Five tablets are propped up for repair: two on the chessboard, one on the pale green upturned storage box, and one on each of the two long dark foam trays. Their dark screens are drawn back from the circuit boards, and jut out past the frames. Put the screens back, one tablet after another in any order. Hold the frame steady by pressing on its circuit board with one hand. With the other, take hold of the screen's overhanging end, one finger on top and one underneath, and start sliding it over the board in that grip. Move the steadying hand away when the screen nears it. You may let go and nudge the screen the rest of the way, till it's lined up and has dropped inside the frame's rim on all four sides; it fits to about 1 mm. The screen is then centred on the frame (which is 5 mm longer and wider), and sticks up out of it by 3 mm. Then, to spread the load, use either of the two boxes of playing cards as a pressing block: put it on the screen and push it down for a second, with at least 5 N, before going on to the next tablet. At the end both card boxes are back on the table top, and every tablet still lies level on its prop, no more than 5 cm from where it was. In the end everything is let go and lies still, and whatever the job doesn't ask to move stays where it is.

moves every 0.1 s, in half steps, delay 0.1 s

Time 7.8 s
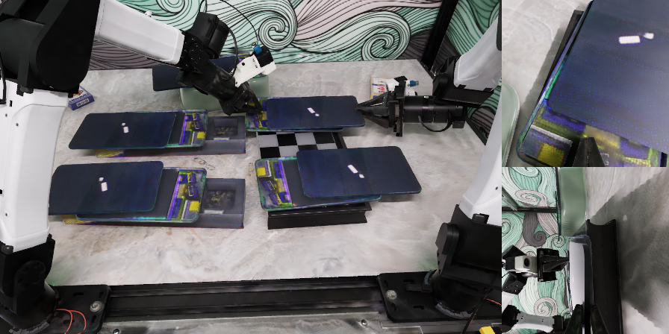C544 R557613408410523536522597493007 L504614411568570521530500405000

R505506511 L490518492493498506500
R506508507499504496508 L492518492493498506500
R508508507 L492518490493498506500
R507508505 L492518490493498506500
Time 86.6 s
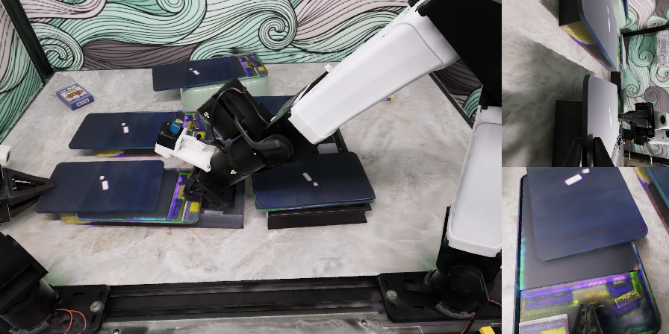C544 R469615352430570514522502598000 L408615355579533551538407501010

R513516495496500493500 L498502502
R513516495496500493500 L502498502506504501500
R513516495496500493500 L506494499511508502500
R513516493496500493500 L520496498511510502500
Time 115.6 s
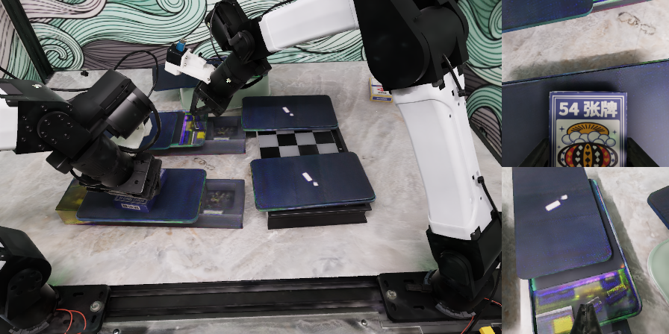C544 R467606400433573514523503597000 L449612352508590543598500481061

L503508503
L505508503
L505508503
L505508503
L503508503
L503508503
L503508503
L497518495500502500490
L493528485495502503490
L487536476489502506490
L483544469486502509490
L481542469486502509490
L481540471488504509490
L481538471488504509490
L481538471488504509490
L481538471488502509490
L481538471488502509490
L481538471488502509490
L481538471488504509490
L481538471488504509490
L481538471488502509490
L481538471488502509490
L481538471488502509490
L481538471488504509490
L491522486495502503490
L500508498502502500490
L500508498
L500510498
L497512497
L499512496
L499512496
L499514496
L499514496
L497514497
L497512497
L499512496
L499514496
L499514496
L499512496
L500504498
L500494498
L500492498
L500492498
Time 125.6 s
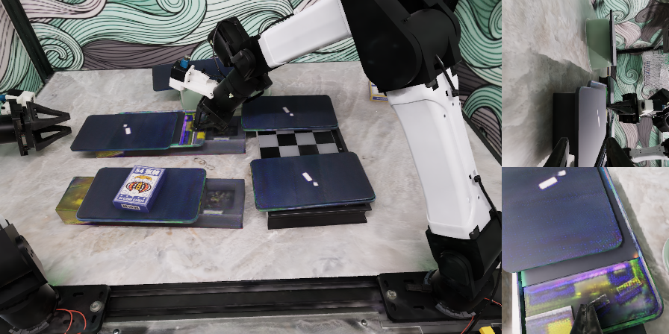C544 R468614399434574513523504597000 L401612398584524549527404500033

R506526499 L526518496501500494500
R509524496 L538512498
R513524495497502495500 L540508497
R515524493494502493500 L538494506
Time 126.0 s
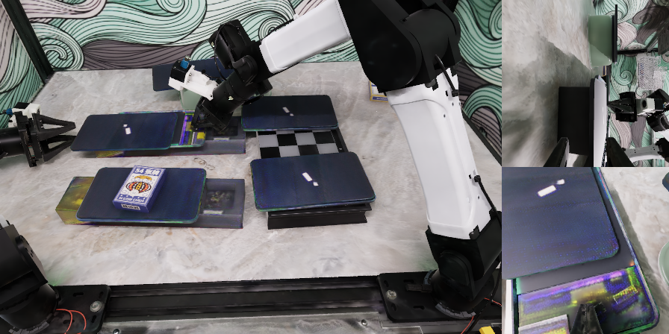C544 R467614400431571515523501597000 L405616395584520550522402502033

R515524493494502491500 L519484514507500505500
R515526493494502491500 L509486512507500503500
R515524493494502491500 L502490510505500503474
R515524493494502491500 L503492505502500502474
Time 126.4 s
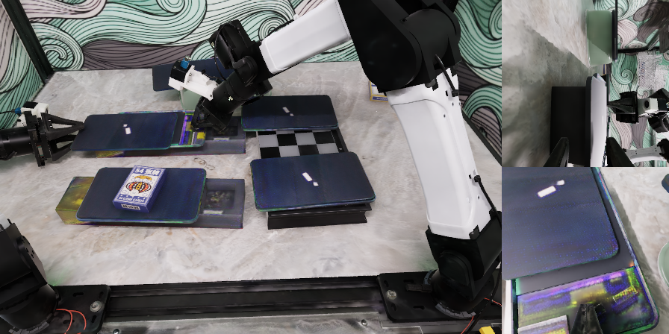C544 R467614400431570515523501597000 L408616396584520550523403501027

R515524493494502491500 L503492505502500502488
R514522491494502493500 L505494503
R513520493494502493500 L504496501
R513520493494502493500 L504496501
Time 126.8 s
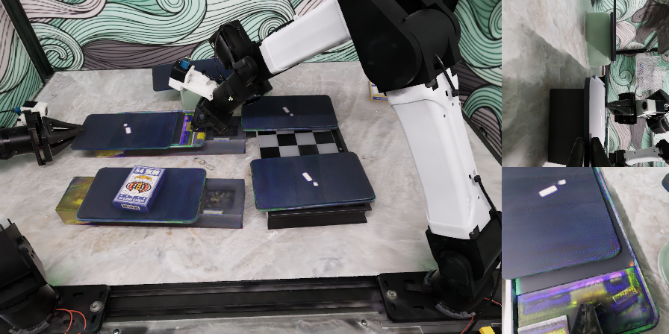C544 R467615400431570515523501597000 L408615397584519550522402501007

R511518494494502493500
R511518494494502493500
R511518494494500493500 L504498501494500501500
R511516494495500495500 L509496504490498500500
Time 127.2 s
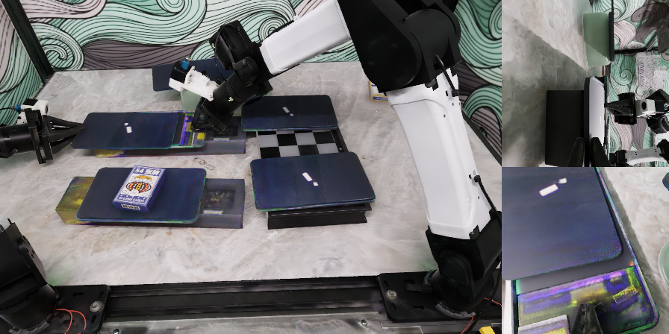C544 R467615400431570515523501597000 L408614397584519550522403500007

R509516494495500495500 L514496509490498502500
R509516494495500495500 L515498513492500502500
R509516494495500495500 L511504512
R509514494495500495500 L508510510494498501500
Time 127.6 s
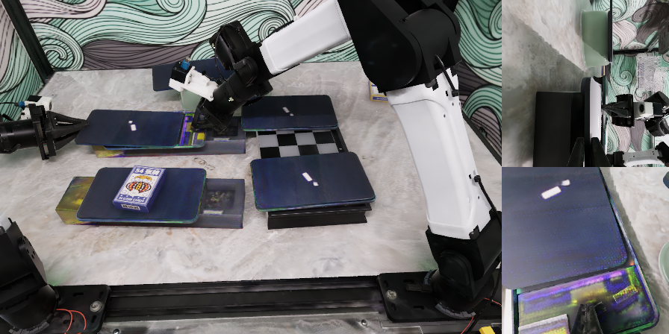C544 R467615400431571515523501597000 L411613398584521550522403502007

R509514494495500495500 L510510506496496501500
R509516494495500495500 L514508507497494503500
R509514494495500495500 L514506509498496502500
R509514494495500495500 L507506513
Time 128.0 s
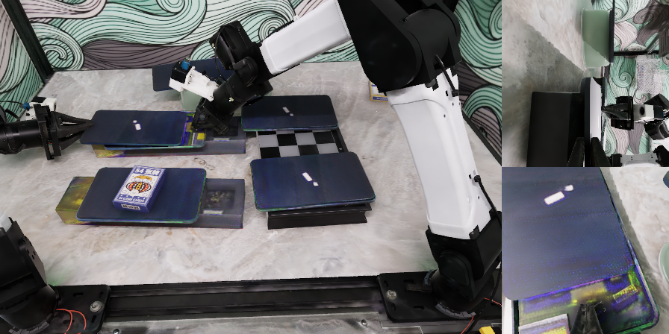C544 R467615400431571515523501597000 L414613398584521550521402505007

R509514494495500495500 L499508513
R509514494495500495500 L494508510
R509514494495500495500 L493508506
R509514494495500495500 L495508503
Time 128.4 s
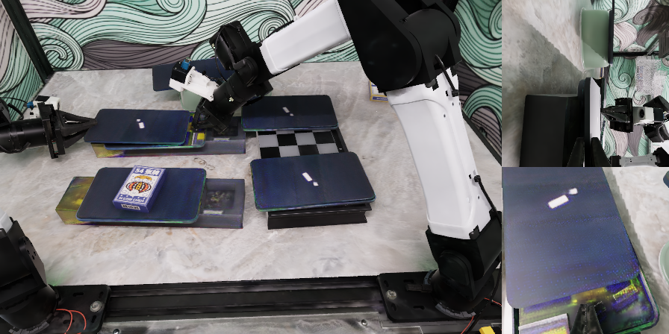C544 R467615400431571515523501597000 L415613399584520551521402505007

R509514494495500495500 L495508503
R509514494495500495500 L495508503
R509514494495500495500 L496508501
R509514494495500495500 L496508501
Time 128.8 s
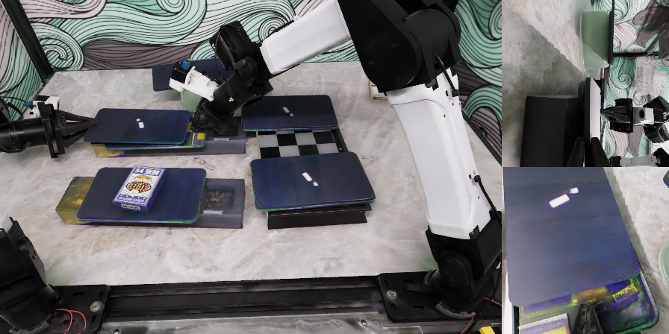C544 R467615400431571515523501597000 L414613399584521551521402505007

R509514494495500495500 L496508501
R507514494495500495500 L498508500
R507514494495500495500 L498508500
R507514494495500495500 L498506500
R507514494495500495500 L498506500
R507514494495500495500 L500506500
R509514494495500495500 L500504500
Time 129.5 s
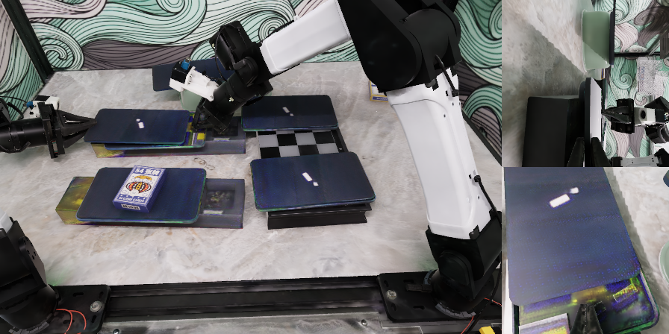C544 R467615400431571515523502597000 L414613399583521551522403505007

R507514494495500495500 L500504500
R507514494495500495500
R507514494495500495500
R505490497500500500500
R502464498505500503500 L502504500
R498440500508500508500 L508504498500498500500
R493418504511500514500 L512504497
R488418509514498515500 L517504494
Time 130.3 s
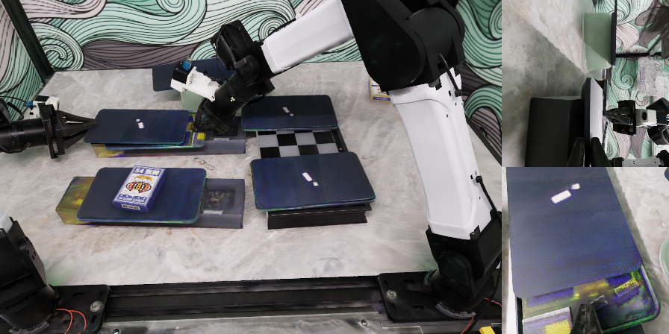C544 R469615399432572515523502597000 L414614399583522552522403505007

R480420512514498517500 L522496497
R475422518516498519500 L524492499
R473422518517498521500 L524492499
R473422518517496521500 L518490500
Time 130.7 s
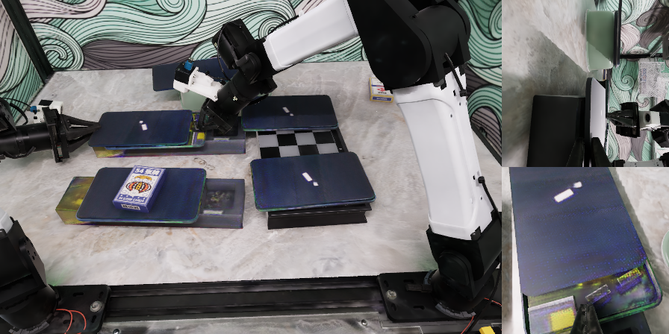C544 R470615398434574514524503597000 L416615399582522553522403505008

R473422518517496521500 L514490499
R475426518516496519500 L512490497
R478430519514498517500 L512490497
R481440516511498514500 L512490497500500500515
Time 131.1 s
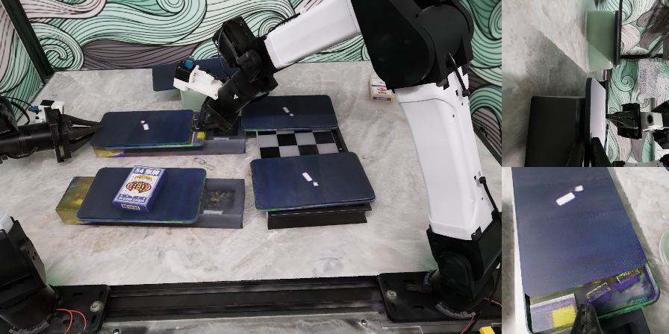C544 R471613398434574514524503597000 L417616399582522553522403506008

R485450516509498512500 L512490497500500500515
R487454515508496510500 L510490498501500516510
R485454518508496510500 L505498497499500531500
R485452518508496510500 L503498495497502544500
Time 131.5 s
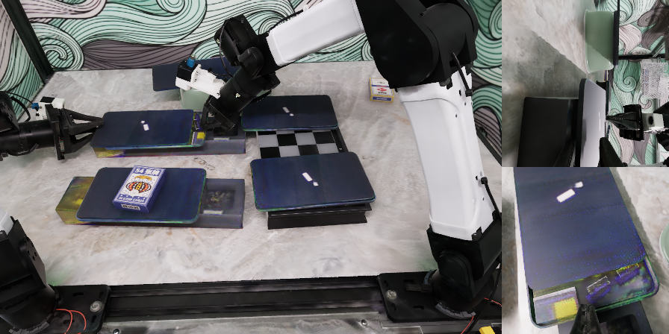C544 R473614397436576513525505597000 L417614400581525553526404506022

R483452518510496510500 L499498494498502549500
R483454518510496510500 L490498494499502551500
R483454518510496510500 L481496496499502551500
R480452521511496512500 L475496499494486538500
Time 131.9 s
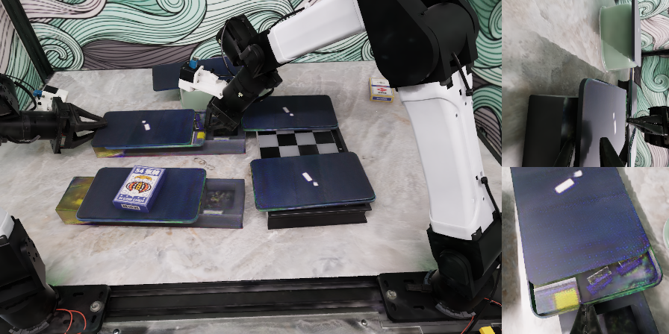C544 R474614396438578511526507596000 L418615399572545552549413507022

R476450524513496514500 L469494501491470526500
R475450524516496515500 L464496504489456517500
R472450522516496515500 L459496507488448509500
R472450522516496515500 L454496512487444507500
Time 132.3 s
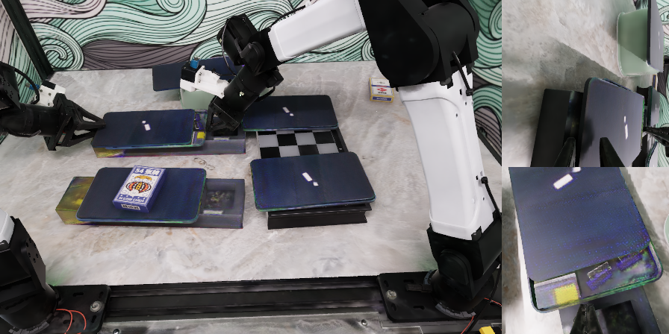C544 R475614396439579510526508596000 L417614398559558557561422517022

R472450522516494515500 L450496515487442507500
R474454522516496515500 L448496515489442506479
R477462517513496514500 L450496513489442506479
R484474510508496510500 L456492514491442506492
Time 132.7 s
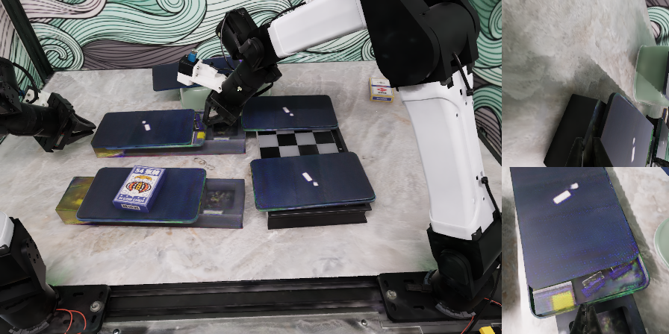C544 R473611398436576513525505597000 L411616398539566564557428540005

R491486504503498505500 L459490517493444506500
R494496499 L467486515498458502500
L478490513498462502500
L492492508498464502500
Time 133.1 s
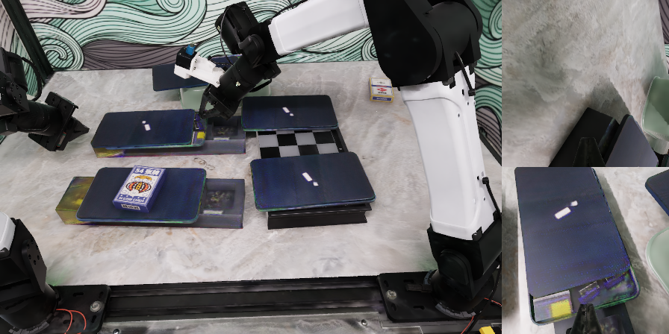C544 R472608399434573514524502597000 L407617399520572567548433557000

L502492510498464502500
L502490510499458504500
L496490509497450505500
L490488508499460504500
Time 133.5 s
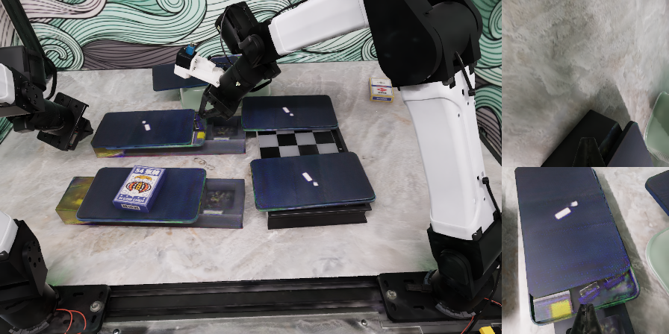C544 R472608399434573514524502597000 L409618399508575565541438567000

L483488506502472502500
L480486504504482499500
L487486505504490499500
L491486506503494497500
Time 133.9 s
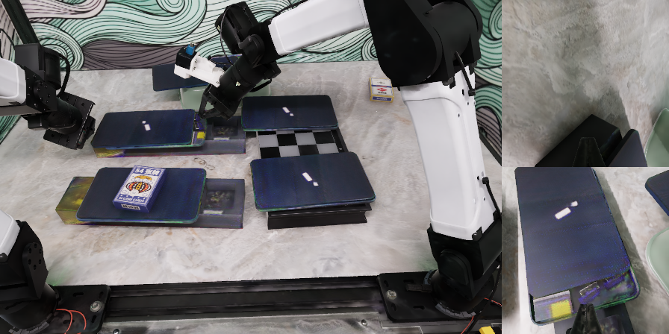C544 R472608399434573514524502597000 L409618399497576565533440573000

L493486506
L495488505
L497490505
L499492504
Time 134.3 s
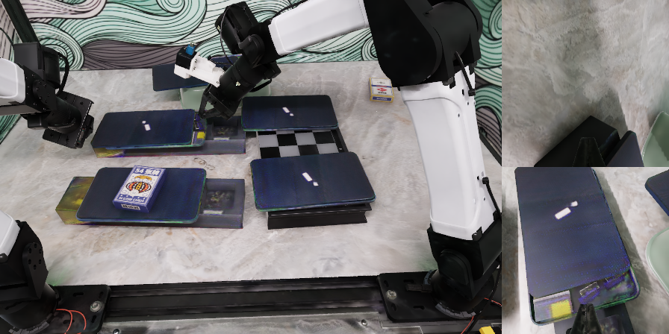C544 R472608399434573514524503597000 L408617399496576565531439573000

L501494506
L501494506
L501494506
hold
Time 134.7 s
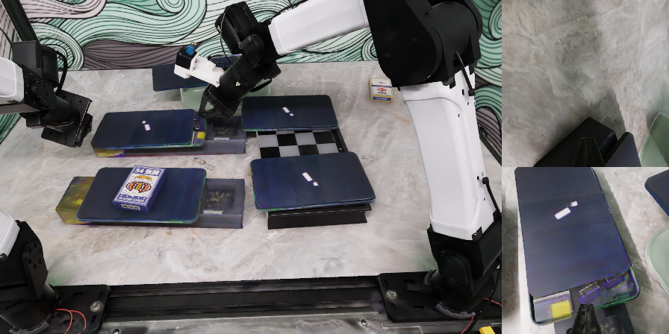C544 R472608399434573514524503597000 L408616400496575566531439573000

hold
hold
hold
hold
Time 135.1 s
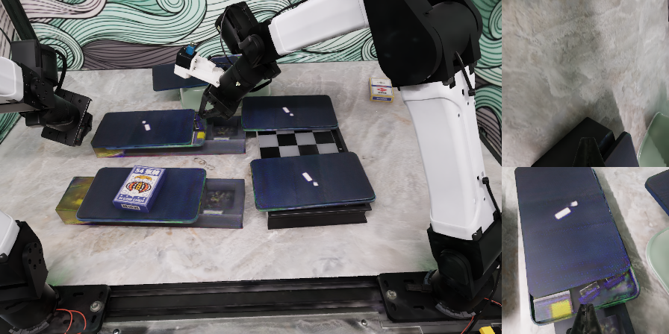C544 R472608399434573514524503597000 L408616400497575566531438572000

L507500486
L511498473
L514500468
L514510468
L513520477
L514524481494500499500
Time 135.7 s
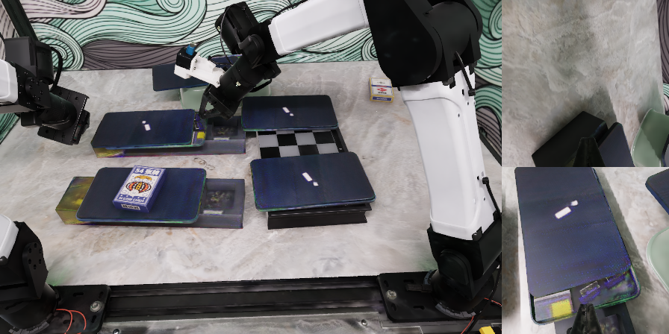C544 R472608399434574514524503597000 L409613398497573568531436570000

L513522483
L511520483
L509518486
L509516486
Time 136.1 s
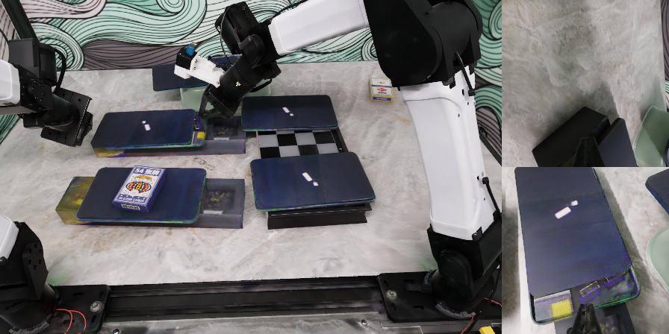C544 R472608399434574514524503597000 L410614398498574568531436571000

L509516486
L512518489
L514518491
L517518492
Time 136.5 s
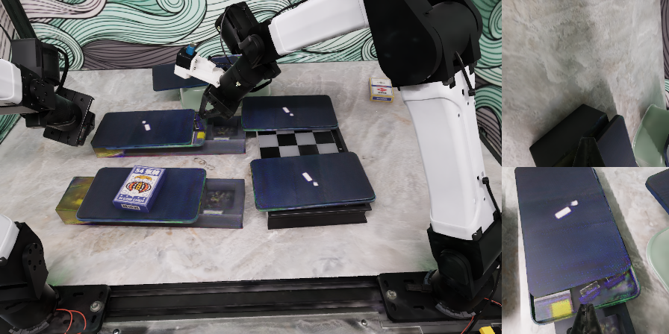C544 R472608399434574514524503597000 L412613398498574568531436570000

L517518494
L513518495
L511518494495498503500
L505518495495498503500
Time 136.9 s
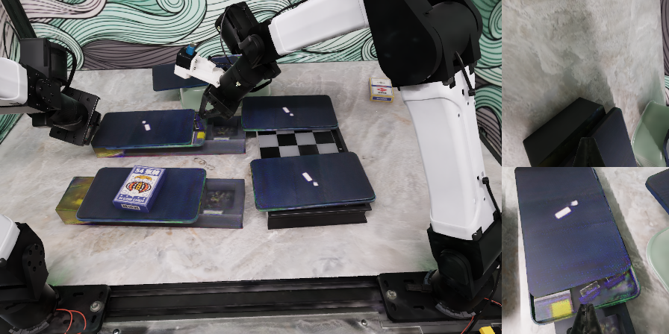C544 R472608399434574514524503597000 L414613398498574568531436570000

L501518494495498503500
L501518494497498503500
L501518494
L501518494
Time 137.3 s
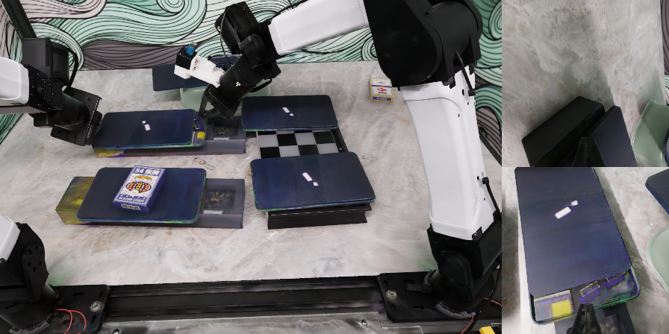C544 R472608399434574514524503597000 L415613398498574568531436570000

L501518494
L499516494
L499514494
L501514494
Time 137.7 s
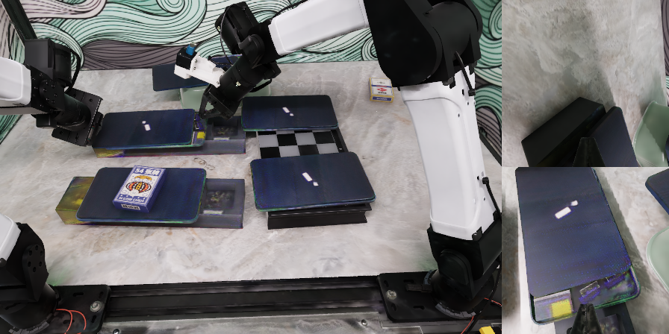C544 R472608399434574514524503597000 L415614398497574568532436570000

L500512492
L500512492
L500510492
L500510492494500499500
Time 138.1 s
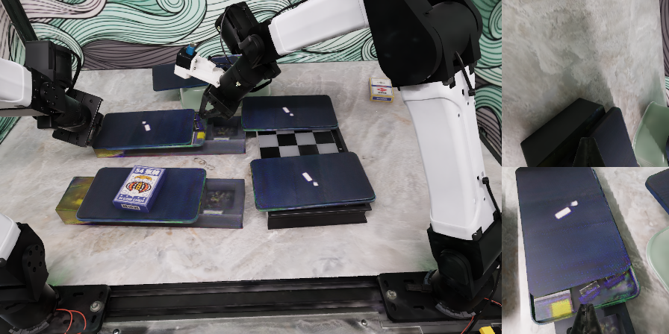C544 R472608399434574514524503597000 L415614398497573568532436570000

L500510492
L500510492
L500508492
L500508492
L500508492
L501508494
L501506496
L501506496
L501504496
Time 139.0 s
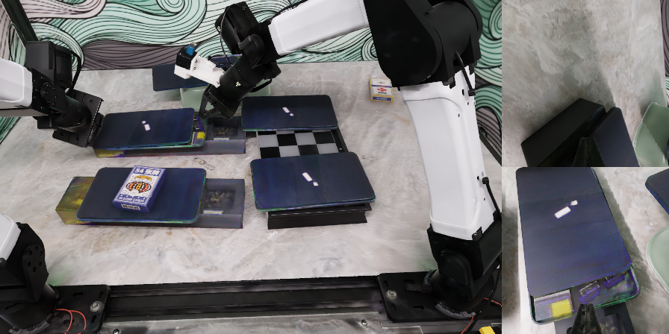C544 R472608399434574514524503597000 L415615398497573568531436570000

L501504496
L501504496
L501504496
L501502496
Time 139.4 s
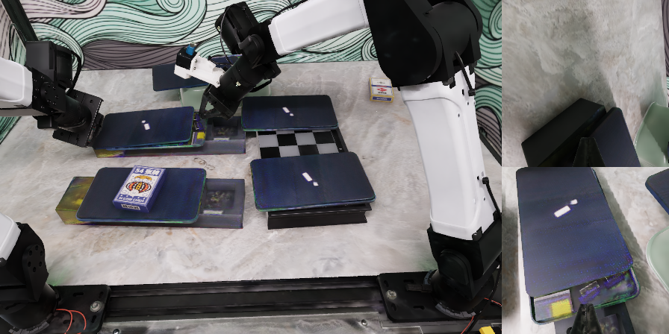C544 R472608399434574514524503597000 L415615398497574568531436571000

L501502496
L500502498
hold
hold
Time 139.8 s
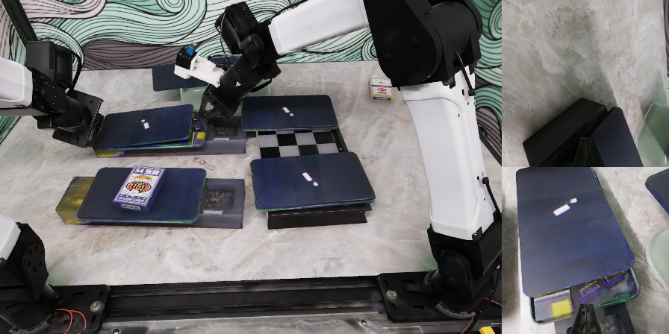C544 R472608399434574514524503597000 L415615398497574567531437571000

hold
hold
hold
L497500505
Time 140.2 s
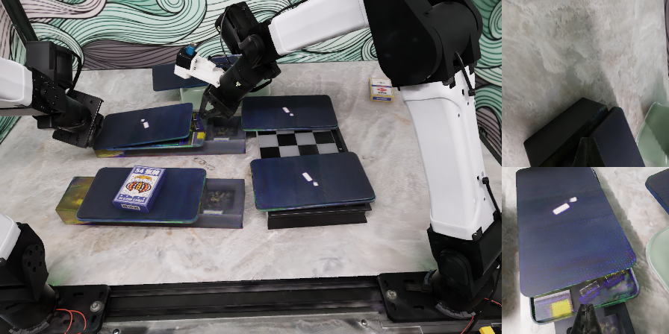C544 R472608399434574514524503597000 L415615398497574567531437571000

L494500510
L494500511
L501498512
L505496511
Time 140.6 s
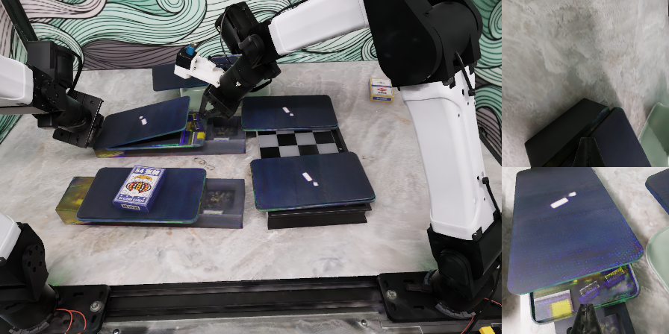C544 R472608399434574514524503597000 L415616398497575566531438572000

L505494511
L503494512
L503494512
L502494510
L502494510
L502494510
L502494510
L502496510
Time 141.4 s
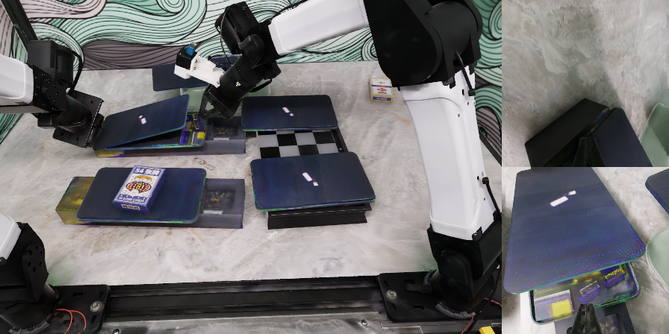C544 R472608399434574514524503597000 L415616398497576565531439573000

L502496508
L501496506
L501496506
L501496506
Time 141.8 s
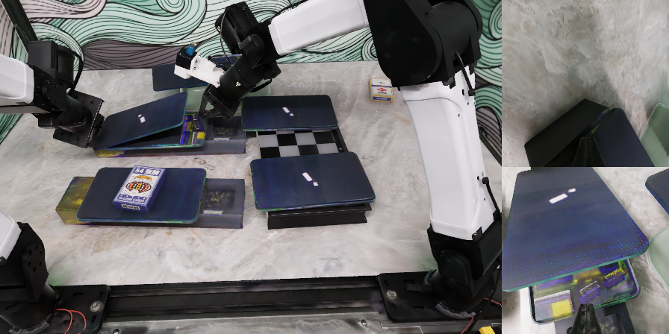C544 R472608399434574514524503597000 L415616398497576565531439573000

L501496506
L501496506
L501494506
L501494506
L501494506
L501494506
L501492506
L501490506
L503488505
L503484505
L503482505
L503480505
L503478505
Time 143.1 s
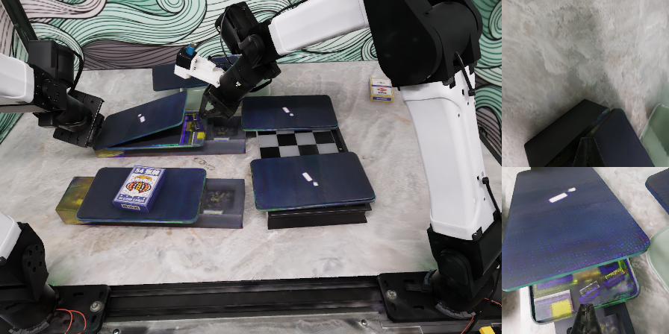C544 R472608399434574514524503597000 L415616398496576565531439573000

L503476505
L503474505
L503472505
L491470506
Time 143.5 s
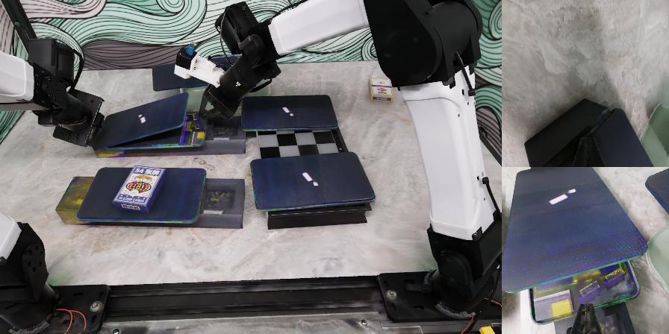C544 R472608399434574514524503597000 L415616398496577564531440574000

L479468505506500501500
L472476504506500501500
L470480502508500500500
L472484502509500502500
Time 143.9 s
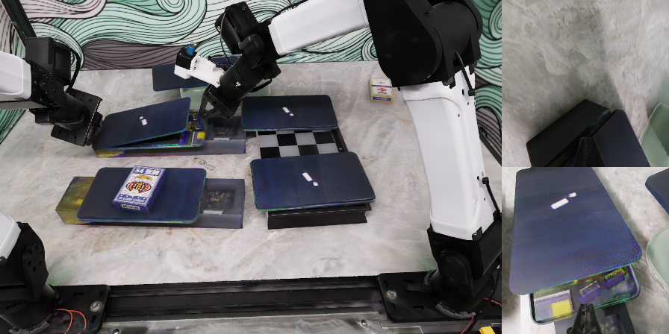C544 R472608399434574514524503597000 L414615398498577564531440574000

L476486501509500502500
L485488505509500502500
L488488513511500504500
L490492512511500504500
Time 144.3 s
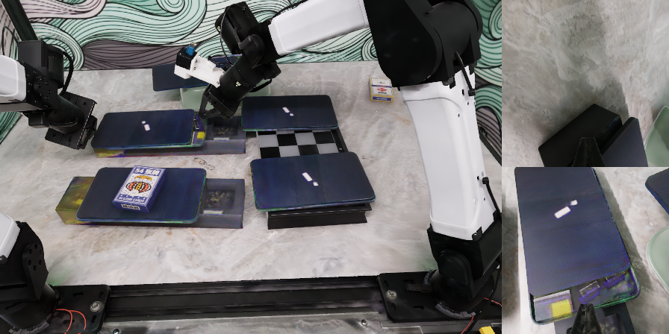C544 R472608399434574514524503597000 L411617397498578562531441575000

L490496512513500503500
L490494512511500504500
L490492512511500502500
L492490510509500502500
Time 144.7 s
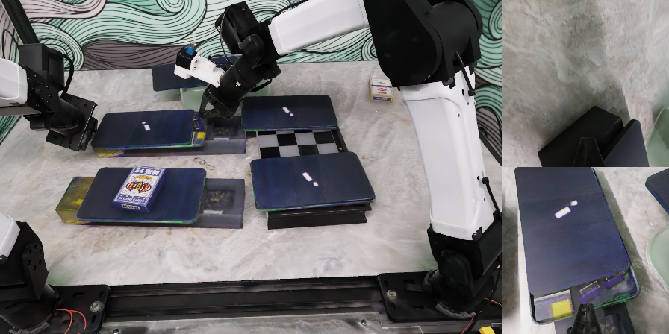C544 R472608399434574514524503597000 L411618397497577563531440574000

L493488508509500502500
L495486507509500502500
L493486508509500502500
L495486507509500502500
